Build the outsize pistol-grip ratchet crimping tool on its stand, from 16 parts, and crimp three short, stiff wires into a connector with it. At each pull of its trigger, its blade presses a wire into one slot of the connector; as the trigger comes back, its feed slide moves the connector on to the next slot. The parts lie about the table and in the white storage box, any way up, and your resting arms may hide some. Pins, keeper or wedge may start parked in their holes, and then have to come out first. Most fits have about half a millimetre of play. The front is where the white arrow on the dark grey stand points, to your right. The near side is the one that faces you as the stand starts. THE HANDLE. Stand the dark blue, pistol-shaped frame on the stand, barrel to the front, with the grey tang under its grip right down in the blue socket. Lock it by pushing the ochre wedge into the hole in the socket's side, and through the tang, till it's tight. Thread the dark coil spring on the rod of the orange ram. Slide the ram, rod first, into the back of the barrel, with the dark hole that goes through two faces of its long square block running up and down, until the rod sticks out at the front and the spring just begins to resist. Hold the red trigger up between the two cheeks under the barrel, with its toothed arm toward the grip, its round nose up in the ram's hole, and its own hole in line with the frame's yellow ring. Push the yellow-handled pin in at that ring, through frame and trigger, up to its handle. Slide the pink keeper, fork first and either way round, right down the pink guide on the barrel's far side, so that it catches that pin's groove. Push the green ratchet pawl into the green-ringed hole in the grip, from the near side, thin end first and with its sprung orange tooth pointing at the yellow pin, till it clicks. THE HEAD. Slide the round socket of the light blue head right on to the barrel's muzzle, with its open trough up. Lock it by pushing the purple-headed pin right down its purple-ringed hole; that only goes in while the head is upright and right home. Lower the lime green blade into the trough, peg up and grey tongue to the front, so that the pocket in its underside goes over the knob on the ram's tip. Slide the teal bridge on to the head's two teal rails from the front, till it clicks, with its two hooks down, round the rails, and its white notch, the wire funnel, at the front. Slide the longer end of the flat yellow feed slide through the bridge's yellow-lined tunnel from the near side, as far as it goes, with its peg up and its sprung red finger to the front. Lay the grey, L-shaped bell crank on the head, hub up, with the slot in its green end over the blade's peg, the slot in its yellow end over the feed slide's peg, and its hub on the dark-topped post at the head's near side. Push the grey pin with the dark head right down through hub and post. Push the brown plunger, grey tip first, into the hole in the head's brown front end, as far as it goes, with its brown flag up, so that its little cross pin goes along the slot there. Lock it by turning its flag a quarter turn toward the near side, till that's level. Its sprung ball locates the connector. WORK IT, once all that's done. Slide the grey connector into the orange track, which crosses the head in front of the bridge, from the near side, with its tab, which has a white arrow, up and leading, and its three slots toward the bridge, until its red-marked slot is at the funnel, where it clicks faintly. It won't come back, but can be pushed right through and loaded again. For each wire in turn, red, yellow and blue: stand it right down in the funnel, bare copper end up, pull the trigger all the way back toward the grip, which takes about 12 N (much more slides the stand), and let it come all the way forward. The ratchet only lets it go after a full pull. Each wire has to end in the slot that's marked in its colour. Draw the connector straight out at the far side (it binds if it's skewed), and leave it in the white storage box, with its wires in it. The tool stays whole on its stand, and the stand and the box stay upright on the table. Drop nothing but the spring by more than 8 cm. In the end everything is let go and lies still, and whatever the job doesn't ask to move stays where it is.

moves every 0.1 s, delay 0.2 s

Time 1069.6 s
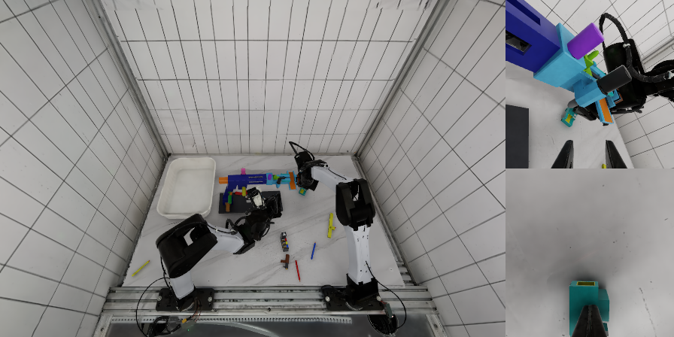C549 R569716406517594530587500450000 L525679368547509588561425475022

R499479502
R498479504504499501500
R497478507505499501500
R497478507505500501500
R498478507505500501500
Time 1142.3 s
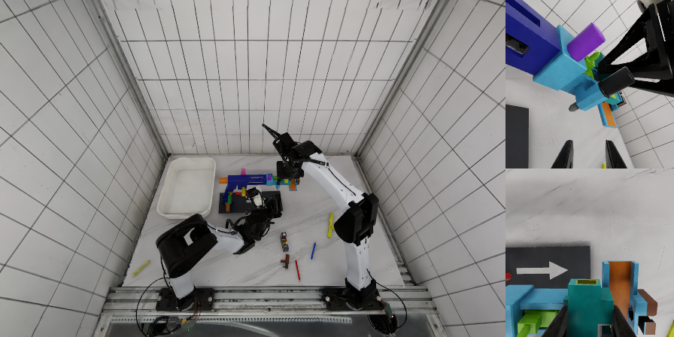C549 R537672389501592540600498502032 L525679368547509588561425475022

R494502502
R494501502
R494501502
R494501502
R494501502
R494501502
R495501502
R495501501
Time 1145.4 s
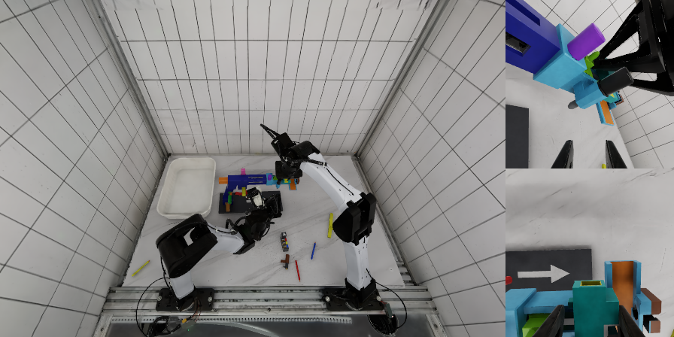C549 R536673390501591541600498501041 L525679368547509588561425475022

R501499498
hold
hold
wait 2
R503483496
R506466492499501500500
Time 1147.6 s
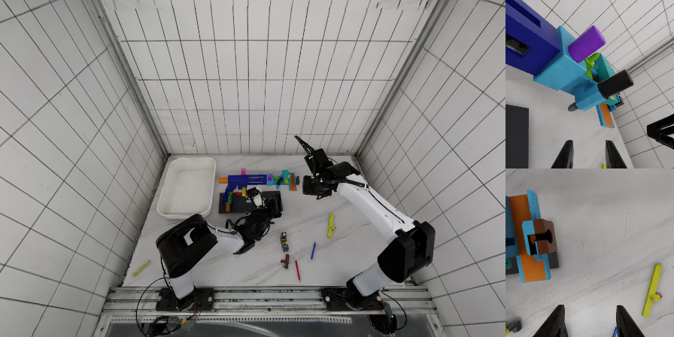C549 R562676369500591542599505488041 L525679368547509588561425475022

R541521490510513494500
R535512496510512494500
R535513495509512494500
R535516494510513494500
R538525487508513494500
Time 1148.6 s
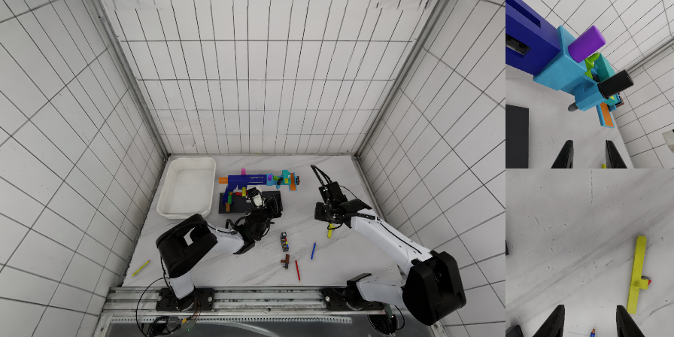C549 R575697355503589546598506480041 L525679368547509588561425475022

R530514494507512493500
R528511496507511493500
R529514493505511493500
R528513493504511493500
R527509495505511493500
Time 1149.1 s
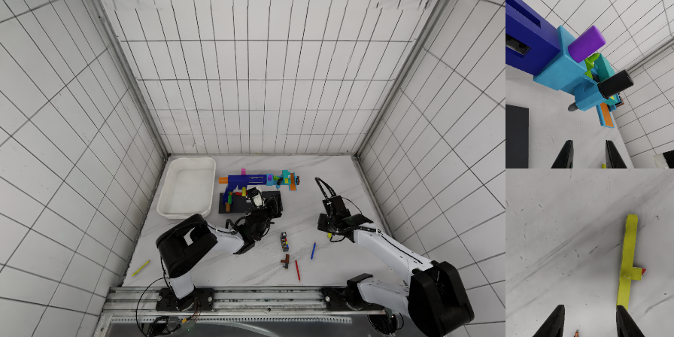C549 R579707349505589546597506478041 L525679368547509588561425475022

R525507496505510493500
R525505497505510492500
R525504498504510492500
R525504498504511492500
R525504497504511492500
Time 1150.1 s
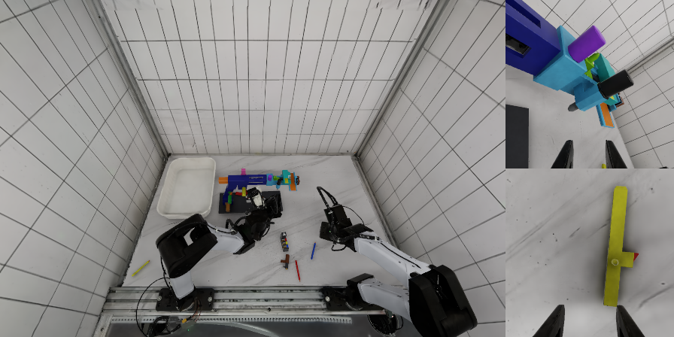C549 R582713345507589545597505476041 L525679368547509588561425475022

R522498501504509493500
R522498501504509493500
R519498500503508493500
R515499501503506494500
R511499501502505495500
R507499500501503496500
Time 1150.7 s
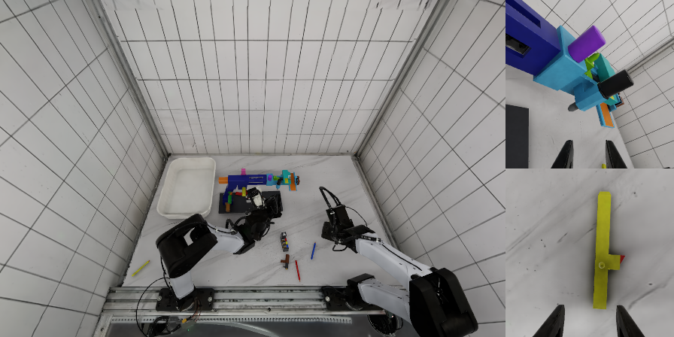C549 R586713345512588547595503470041 L525679368547509588561425475022

R504499501
hold
hold
hold
hold
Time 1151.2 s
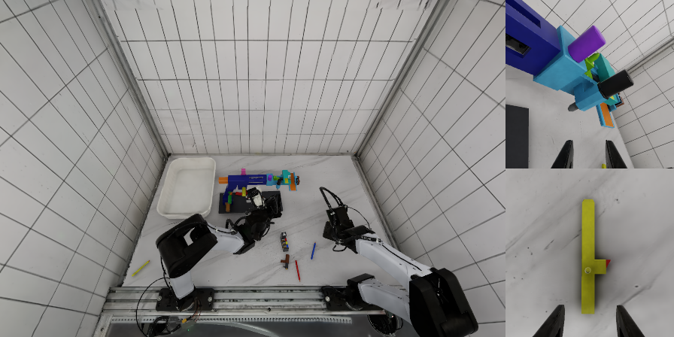C549 R588713345517587547594499467041 L525679368547509588561425475022

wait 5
R497507506502499501500
R497512510504499502500
R496515513505499503500
R497511510504499502500
R498508507503499502500
R499508504
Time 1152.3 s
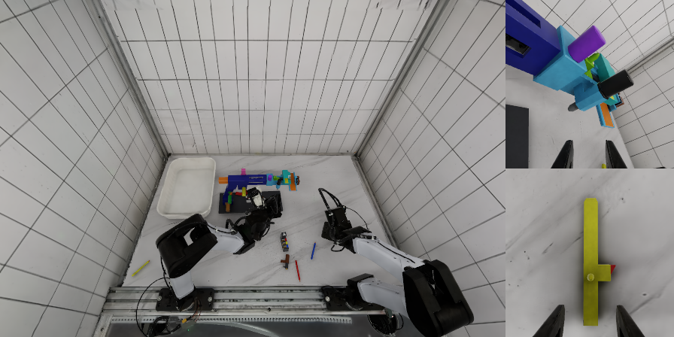C549 R587717347516586548594500467041 L525679368547509588561425475022

R500511500499499501500
R500512498
R500511498
R501510497498499501500
R501510497
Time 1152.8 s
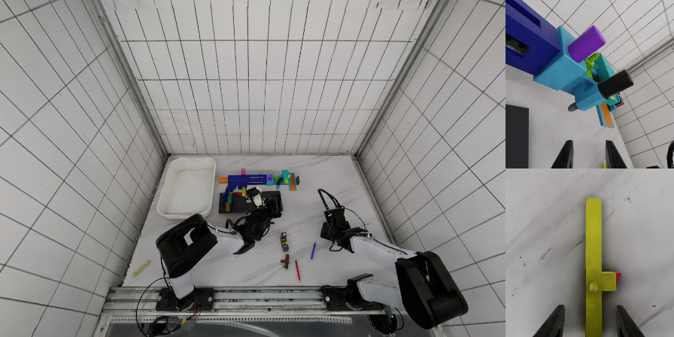C549 R587720348516586549595501467041 L525679368547509588561425475022

R500508497
R500506498
R500504498
R500503498
R499504497
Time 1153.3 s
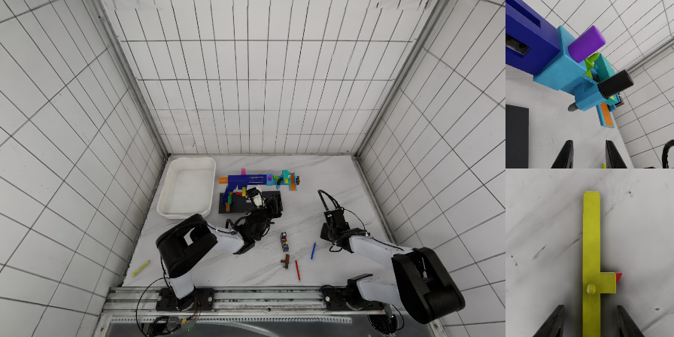C549 R588722348516586548594501467041 L525679368547509588561425475022

R499504497
R500503497
R500502498
hold
R500501498
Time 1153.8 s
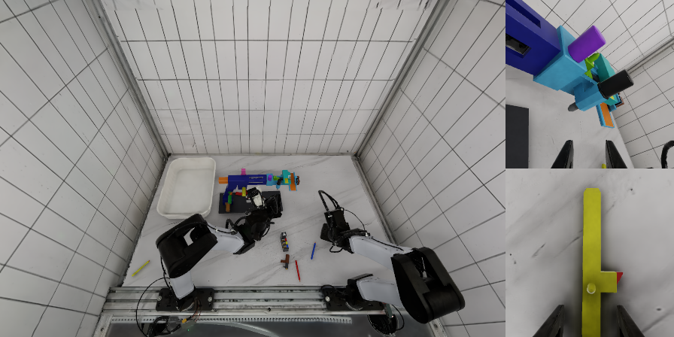C549 R588722348515586548595501468041 L525679368547509588561425475022

R500501498
hold
hold
R500501498
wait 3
R500501498499500500460
R500501498499500500460
R499501499499500500483
R499501499499500500488
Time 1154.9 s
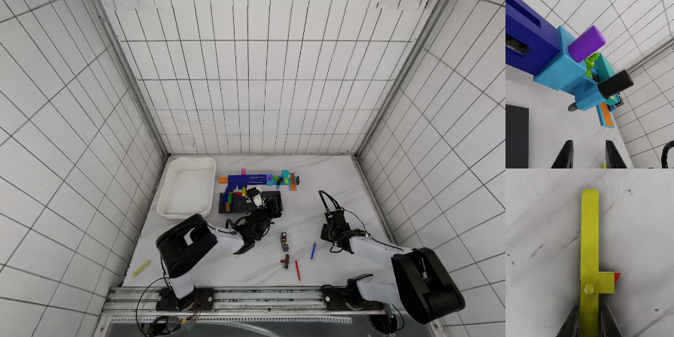C549 R588722347516586548595501468013 L525679368547509588561425475022

R499501499499500500488
R499500499499500500488
R500486499
R500471499
R500471501
R500477504
R501489504
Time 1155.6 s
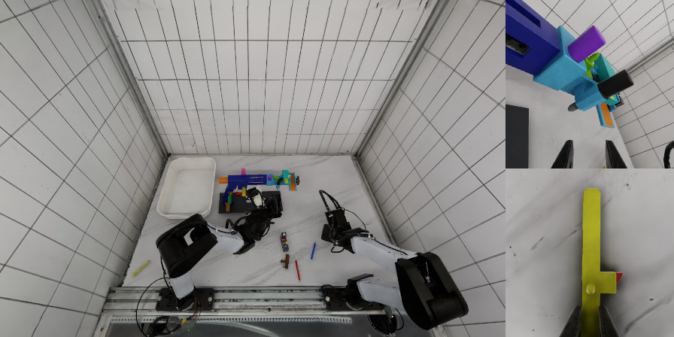C549 R588717346515587546595501469013 L525679368547509588561425475022

R500492505
R500490509504501499490
R499489510505501499490
R500490511505501500490
R501491509505501499490
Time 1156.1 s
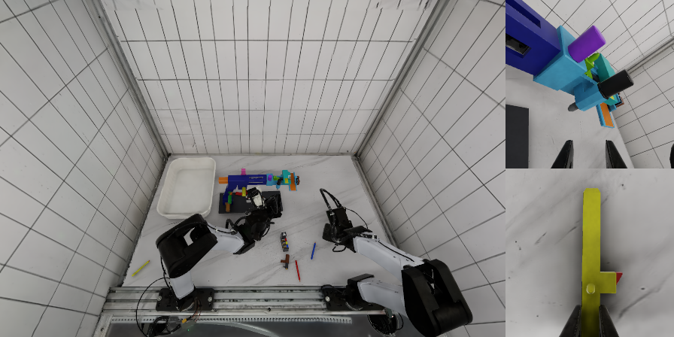C549 R588717345515588544595500469013 L525679368547509588561425475022

R501494507504501499490
R501495505503501499490
R501496504
R500497503
R500499502
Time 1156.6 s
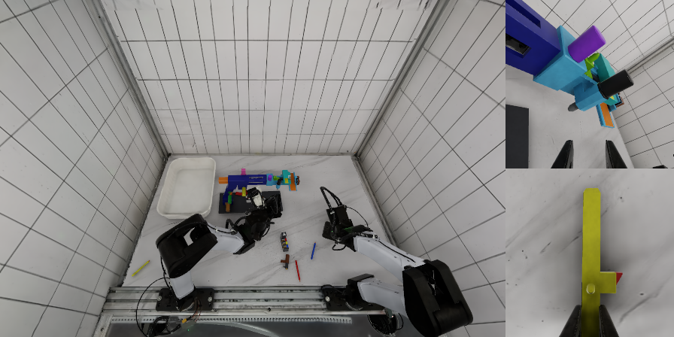C549 R588715347516587546595500468013 L525679368547509588561425475022

hold
hold
hold
hold
R494488495498499499490 L485503499496497504500
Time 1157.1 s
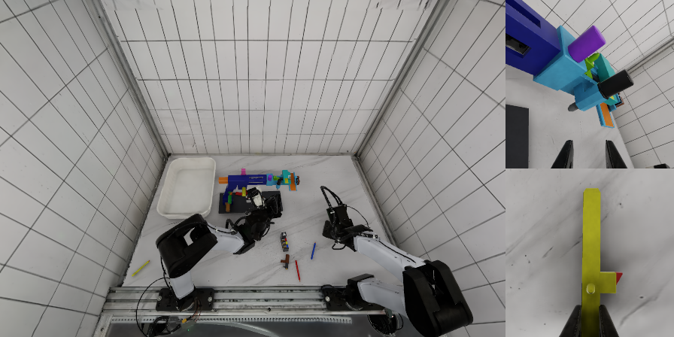C549 R588715347516587547595500467013 L525679368547510588561425475022

R487475491496498498490 L470505497492495508500
R485469489495498498490 L463505496489494510500
R486470488495498498490 L454501498488491510500
R489477486494499497490 L451504499487491511500
R487477486494498497490 L447510498486490512500
R490482489495498497490 L456514498487492511500
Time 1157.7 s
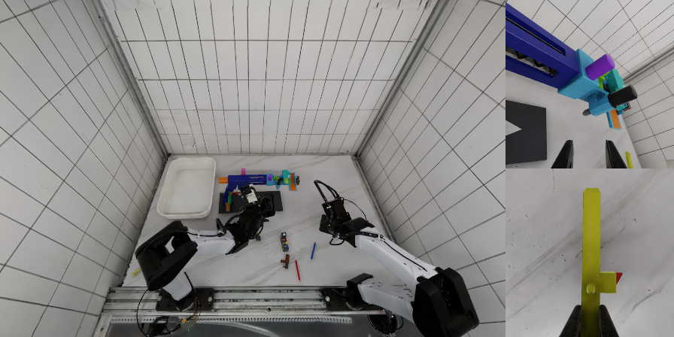C549 R579701348513586550596501473013 L512674367540521589568428486022

R489480491496498497490 L457514497487492511500
R487480492496498497490 L455514497486493511500
R483476494497496497490 L449508498486492510500
R488483494497498497490 L460504497488494507500
R487485494496497496490 L463501498488494507500
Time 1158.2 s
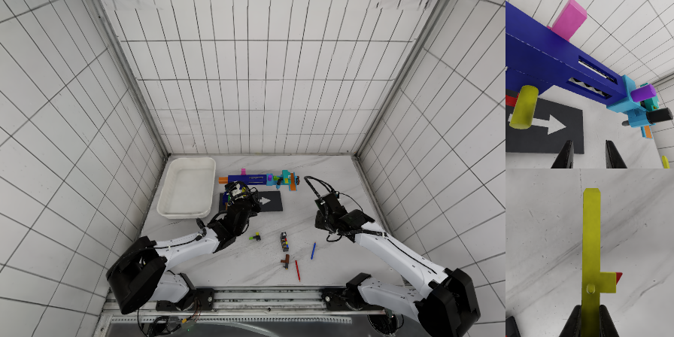C549 R571688349509585552598503478013 L494674367527535590576435503022

R483484494496497496490 L463498500488495507500
R477478497497495496490 L456493502489493507500
R485485496498497497490 L466494500492495505500
R484488496498497496490 L468495500492497506500
R481489496497496496490 L465497501491497507500
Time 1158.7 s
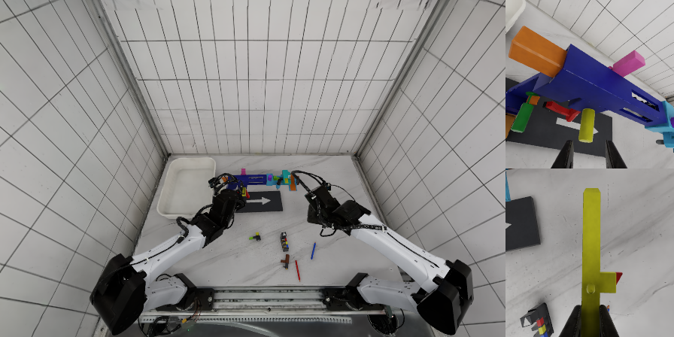C549 R561679350505584554599503485013 L481672368517546587579440516022

R471484500498494497490 L457492504491495508500
R479489500499496497490 L468491502493497506500
R479494499499495496490 L469491502493497506500
R476498498498495496490 L466494503492496507500
R467497499498493496490 L457493506491494508500
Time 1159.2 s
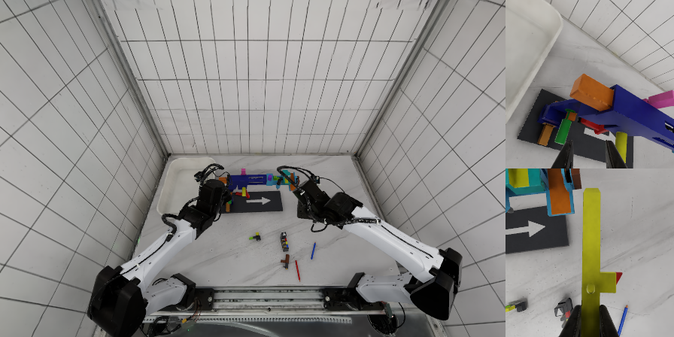C549 R549672350501583556600503493013 L466670371507555583581448528022

R475499500499495497490 L467495504492496507500
R484506505499496496490 L468499505491497507500
R491511512499498496490 L466502506490497508500
R489513518499498496490 L459500509490495508500
R489511517500498497490 L467498506492496507500
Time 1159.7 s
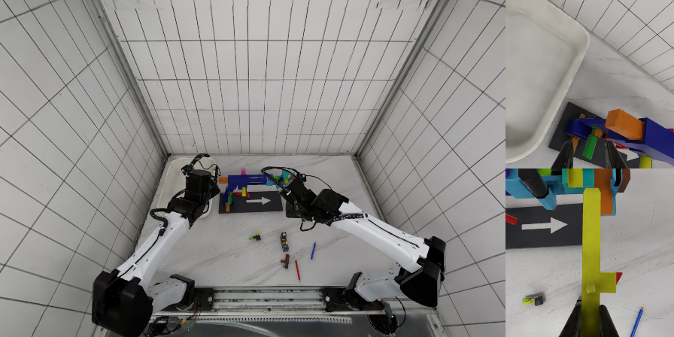C549 R539671352498583556600502500013 L451668374495562578581457540022

R494507511 L474498506493497505500
R499504506 L478499506494497504500
R501502504 L478498508495497503500
R502503503 L480499506495497503500
R502503503 L484498505496498503500
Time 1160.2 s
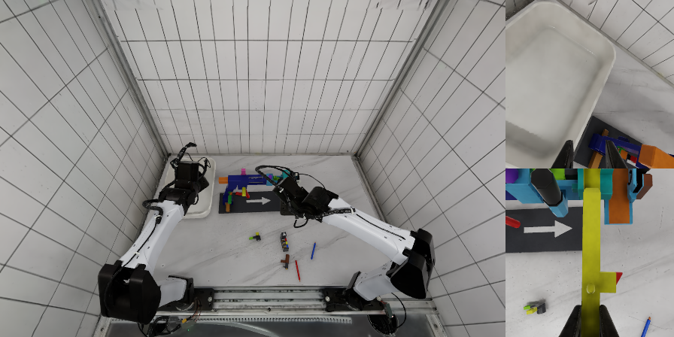C549 R537673355498583556600502501013 L441667378487566574581464547022

R502503503 L487498504497498502500
R502503502 L488498504497498502500
R501503501 L488498503498498502500
R501502500 L488497504498498501500
L488497504498498501500
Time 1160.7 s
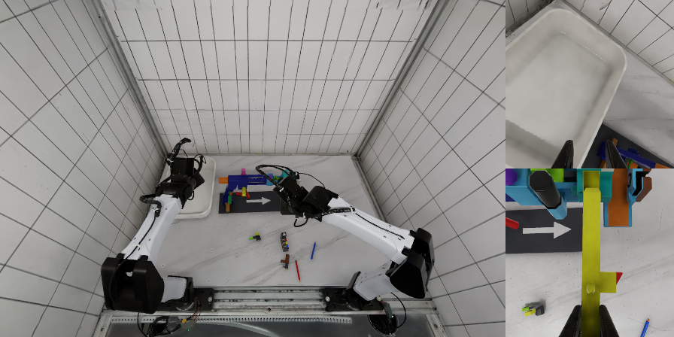C549 R537673355499583556600500501013 L436666380483568572580467550022

L490497504
L493498502
L495500500
L496499500
L496499500
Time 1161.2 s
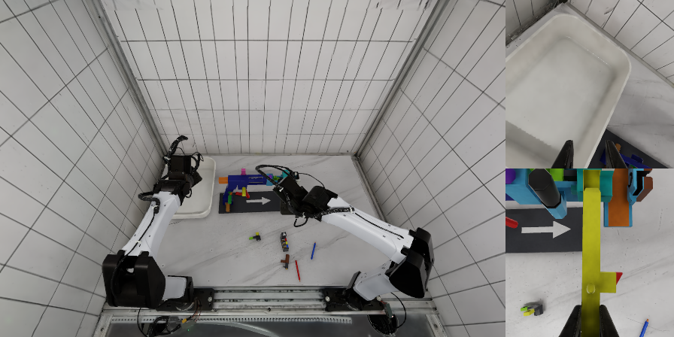C549 R537674355499583556600500502013 L434666381482568571579467551022

L496499500
L496499500
L497499500
hold
hold
hold
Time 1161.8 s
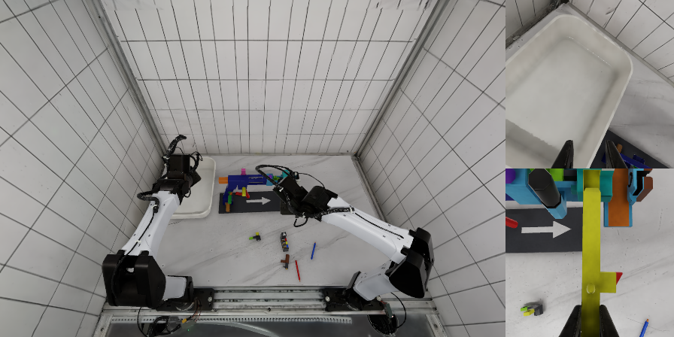C549 R537674355499583556600500502013 L433666380482569570579468552022

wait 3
R500502503500499501490
R499503506
R499504508500498503490
R496505507500498503490
R494505506500498503490
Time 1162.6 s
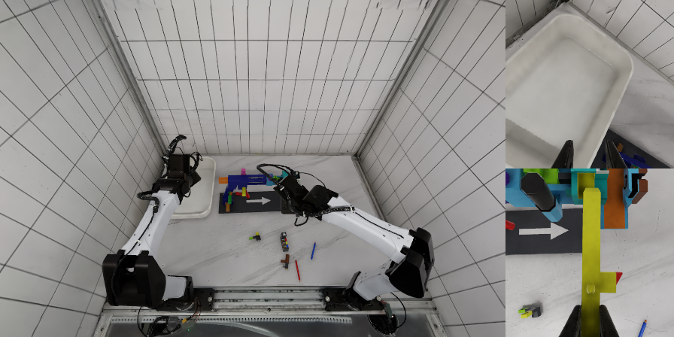C549 R538674357500583556600500501013 L433666380482569570579468552022

R493507505499498502490
R494508504498498502490
R494506502498498502490
R494503500499497502490
R493501499499497503490
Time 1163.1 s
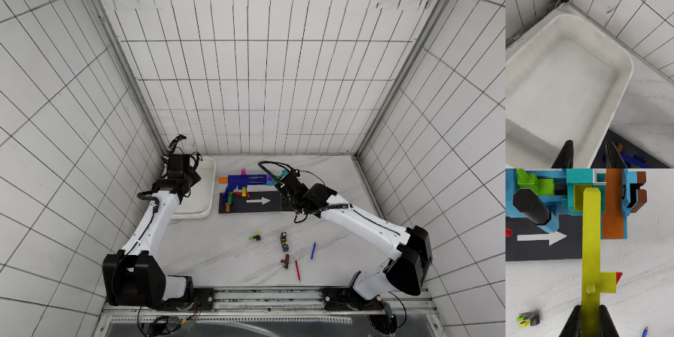C549 R539675360500583556600500500013 L433666380482569570579468552022

R493501499499497503490
R494502499499498503490
R495501499
R497501499
R498501499
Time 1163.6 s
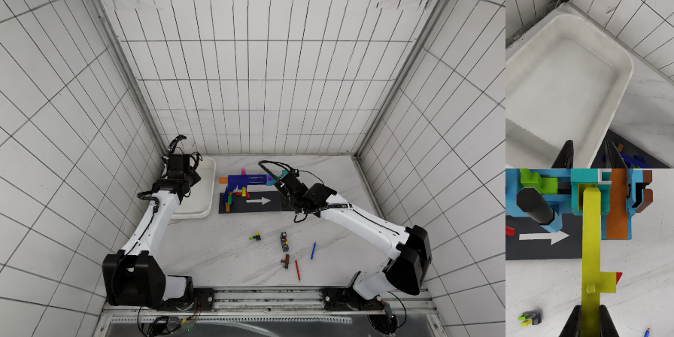C549 R537675360498583556600502501013 L433666380482569570579468552022

hold
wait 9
R501502500
hold
hold
hold
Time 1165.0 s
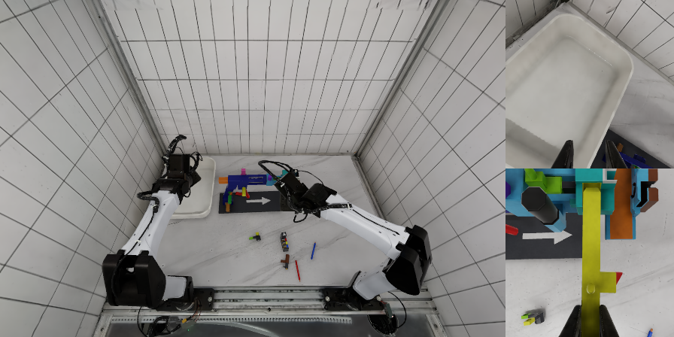C549 R537675360497583556600502502013 L433666380482569570579468552022

hold
R500500501500499500490
R500500503
R500500503
R500500503
R500500502
R500500502
hold
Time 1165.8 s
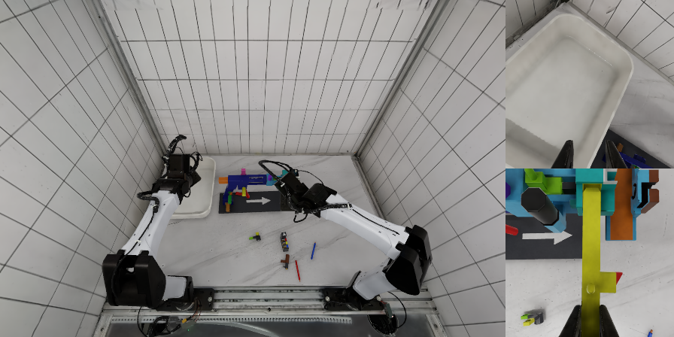C549 R537675360497583556600502502013 L433666380482569570579468552022

R499499501
R498500501
R498500501
R498500503
R499499505
R499499505
R499499503
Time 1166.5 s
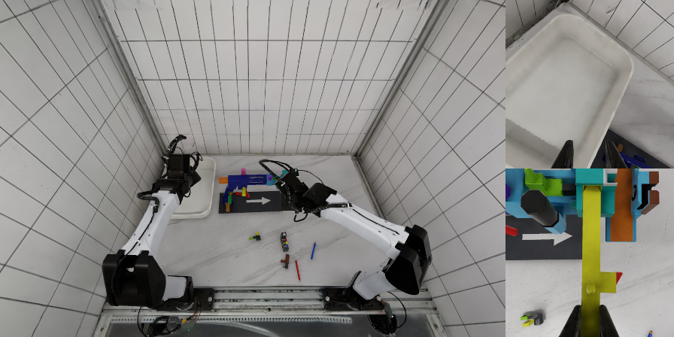C549 R537675361497583556600503502013 L433666380482569570579468552022

R499499501
hold
hold
hold
hold
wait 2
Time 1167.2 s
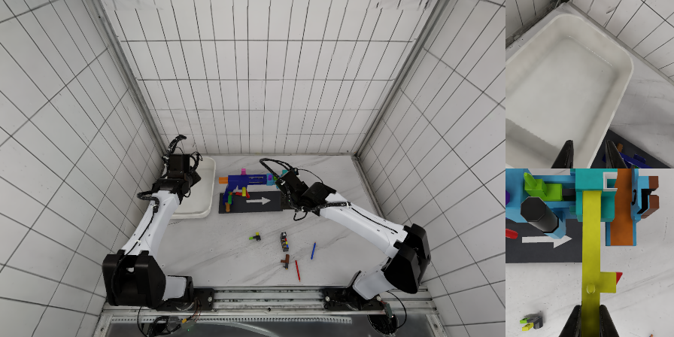C549 R537675362497583556600502502013 L433666380482569570579468552022

hold
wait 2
R499499506499499500490
R499499513
R498498520
R498499522
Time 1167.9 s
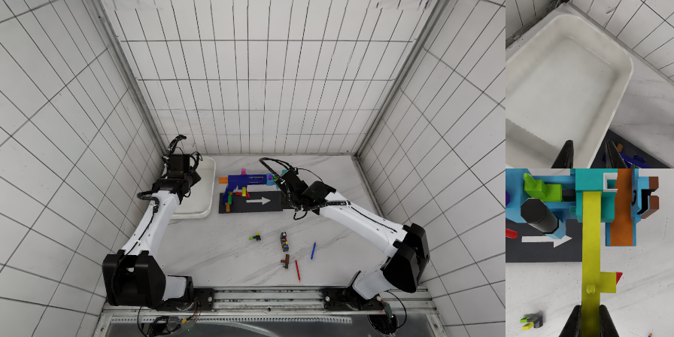C549 R537675363497583555600502502013 L433666380482569570579468552022

R499499522500498500490
R499500521
R498500518
R498501518
R498501517
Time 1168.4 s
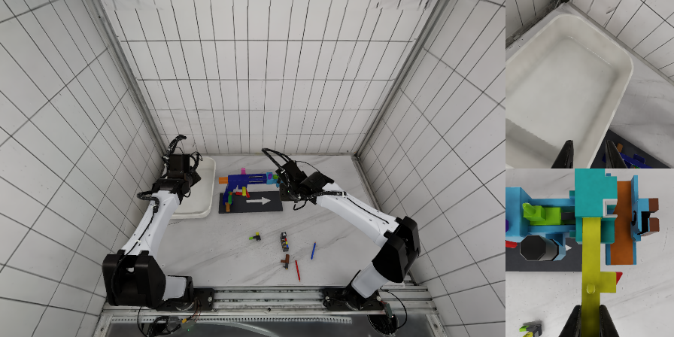C549 R537674370496584553600502504013 L433666380482569570579468552022

R498501517
R499501515
R499501512
R499501511
R499500511
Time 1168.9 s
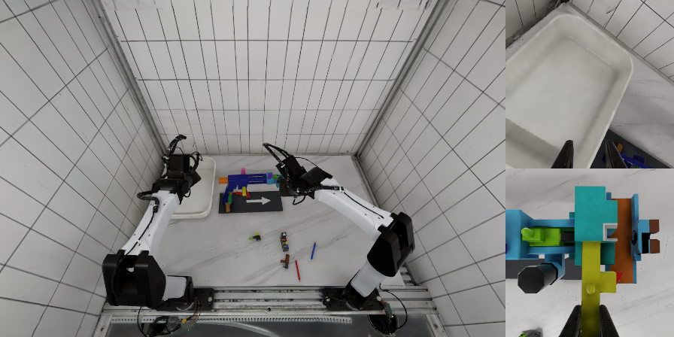C549 R537674374496584554600502505013 L433666380482569570579468552022

R499500511
R499500512
R499500509
R499501507
R499501505
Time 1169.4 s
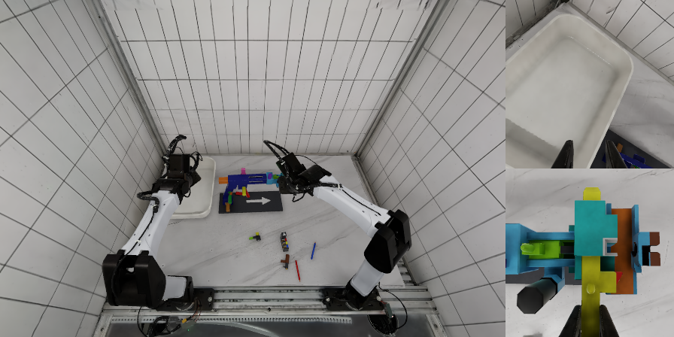C549 R537674377496584554600502505013 L433666380482569570579468552022

R499501504
R499501504
R499501504
R499501504
R499501504
R499501504
R499501503
R499501503
R499500503
R500501502
R500501502
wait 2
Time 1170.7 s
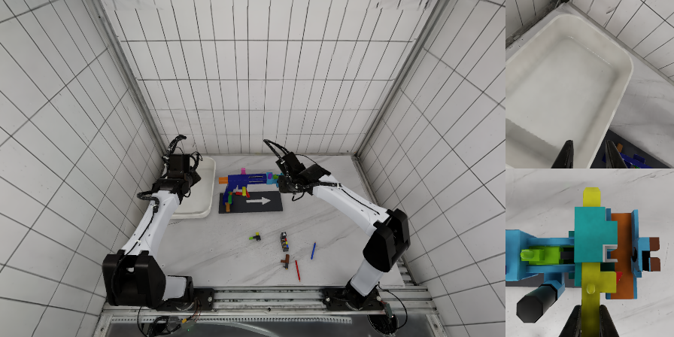C549 R537674378496584554600502504013 L433666380482569570579468552022

R499501499
R498501497501501500490
R498501497
R499500497
R500500497
R500501497
R500501497
R500501497
R500500497
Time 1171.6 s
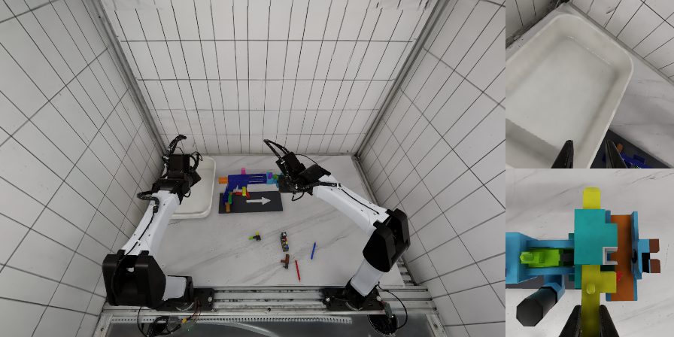C549 R537674378496583555600502504013 L433666380482569570579468552022

R500500497
R500500497
R500500497
R500500497
R500500497
R500500497
R501499499
R502499501
R501500502
R501501502
R500500505
R499499507
R499499507
R499499507
R499499506
R499499506
R499499505
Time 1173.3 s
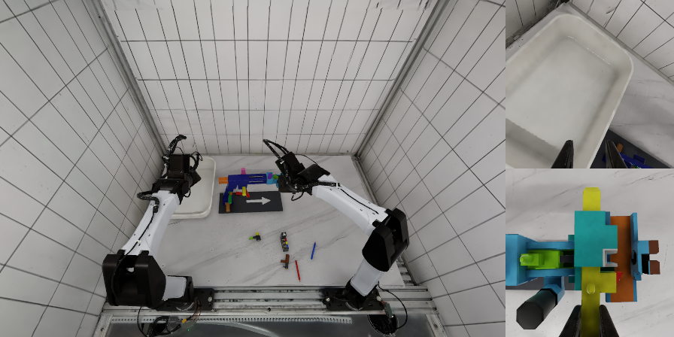C549 R537674379497583555600501504013 L433666380482569570579468552022

R499499505
R499499505
R499499505
R499499505
R499499505
R499499505
R499499505
R499499505
R499499505
R500500503498499501490
R501500501496497502490
R501499502496497502490
R501499503496497502490
R500499501497498500490
R499500500
R500499501
R501499502497498500490
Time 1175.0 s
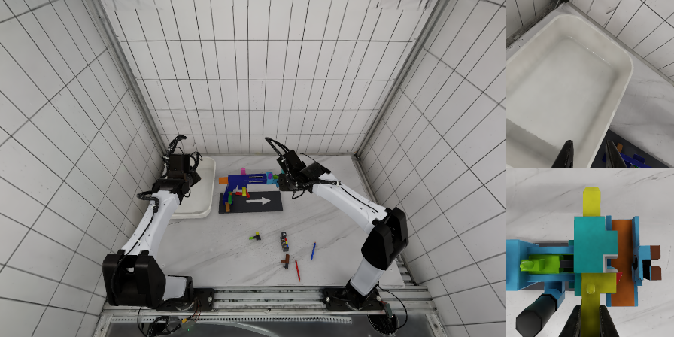C549 R537674380495584554600504504013 L433666380482569570579468552022

R500499502
R499499501499498500490
hold
hold
hold
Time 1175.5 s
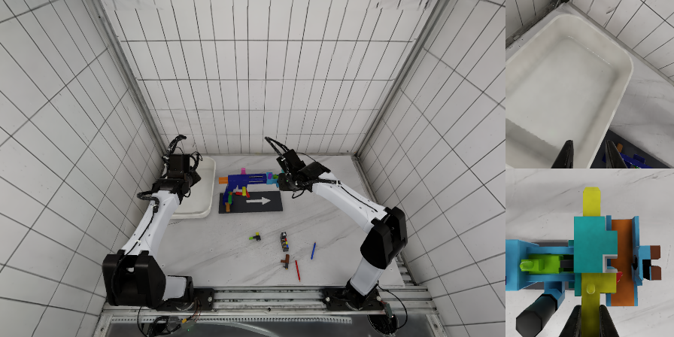C549 R537674380495584553600503505013 L433666380482569570579468552022

hold
R499500501
R499501500500500500490
R500500500500500500514
R500501500500500500514
R499501500500500500512
R503498496
R503496493
